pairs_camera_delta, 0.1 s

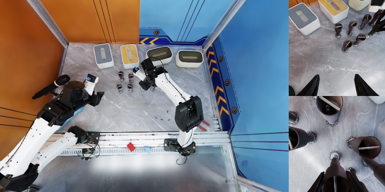R -2 -79 828, -29 12 95, 63 -72 28, 37. L -253 -25 668, 26 -36 90, 91 41 -10, 60. Camera 849, 5 -33 -94

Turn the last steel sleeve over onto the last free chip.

R: position x=-1 y=-1 z=+1 rotation rx=+0.3 ry=-0.3 rz=+0.1 grip=-12 | L: position x=+0 y=+0 z=+0 grip=+1
